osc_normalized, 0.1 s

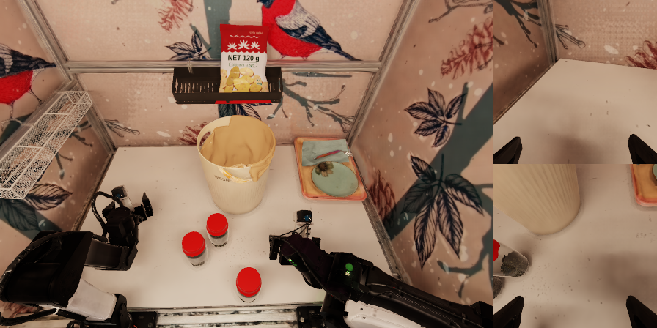R 182 -178 161, 76 21 -62, 6 -97 -25, 94. L 361 347 115, 92 31 -22, 31 -95 -4, 94. Camera -127 -40 841, 67 -3 -74, -3 -100 1

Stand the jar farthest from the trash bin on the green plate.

[-0.061, 0.053, 0.010, -0.004, 0.031, 0.028, -1.00, 0.000, 0.000, 0.000, 0.000, 0.000, 0.000, -1.00]
